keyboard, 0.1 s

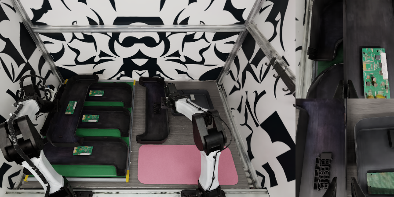R 127 839 610, -6 81 58, 100 7 0, 21. L -509 806 557, 8 84 54, 100 -9 -1, 4. Camera 911, 1 79 61, 100 -1 0

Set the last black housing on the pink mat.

R> a1 f3 x1 L> x4
